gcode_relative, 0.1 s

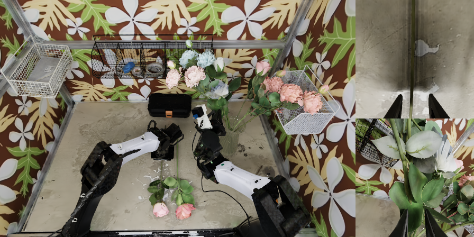R 400 -216 302, 92 -38 10, -36 -74 57, 24. L 360 4 23, 21 1 -98, -4 -100 -2, 35. Camera -97 -56 899, 62 -1 -78, -2 -100 0

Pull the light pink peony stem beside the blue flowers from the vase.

T1 G91 G1 X4.0 Y-0.8 Z0.3 A0.1 B0.2 C0.1 S24.2
T2 G91 G1 X-2.2 Y-0.2 Z13.1 A0.0 B0.0 C0.0 S36.0
